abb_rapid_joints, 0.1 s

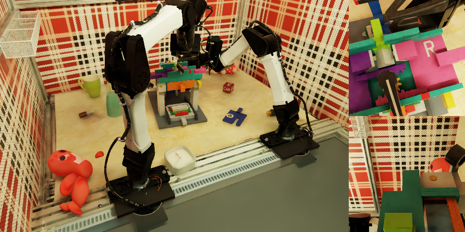R joints 16 122 74 56 -84 98, 405 -22 210, -13 99 0, -1 0 -100, 36. L joints -56 89 100 -63 -20 -24, 267 23 313, 60 -28 -74, -42 -91 0, 50. Camera -517 394 640, 75 -32 -58, -39 -92 0
T_ROB_R: MoveAbsJ [15.6,122.4,73.7,56.3,-83.5,98.0], vmax, fine, tool0;
T_ROB_R: g_MoveTo 36.2;
T_ROB_L: MoveAbsJ [-56.1,88.5,99.5,-63.1,-20.3,-24.1], vmax, fine, tool0;
T_ROB_L: g_MoveTo 49.5;

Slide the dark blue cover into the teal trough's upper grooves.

T_ROB_R: MoveAbsJ [14.1,120.8,72.0,59.2,-84.6,99.7], vmax, fine, tool0;
T_ROB_R: g_MoveTo 36.4;
T_ROB_L: MoveAbsJ [-63.1,82.2,90.8,-62.3,-23.5,-28.2], vmax, fine, tool0;
T_ROB_L: g_MoveTo 54.5;
